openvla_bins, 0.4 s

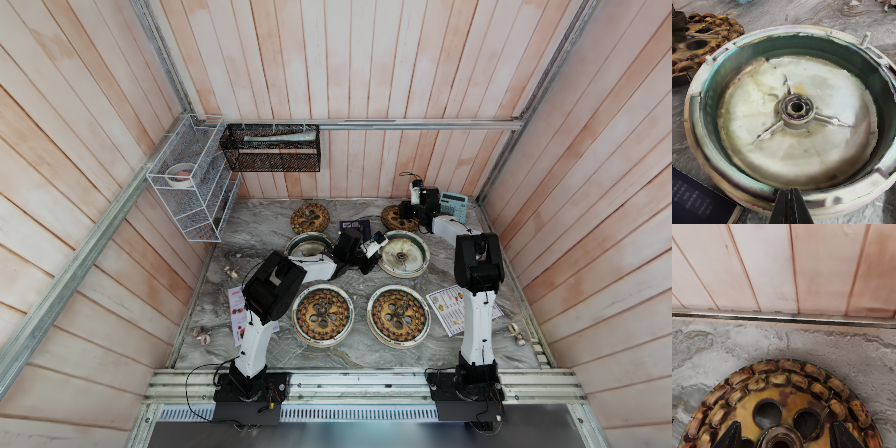R 285 -70 1107, -20 -24 95, 98 -2 20, 49. L 152 118 983, 77 3 64, 45 68 -58, 0. Camera 907, -2 -64 -77

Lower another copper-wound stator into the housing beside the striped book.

128 128 128 129 129 128 0 128 128 128 128 128 128 0
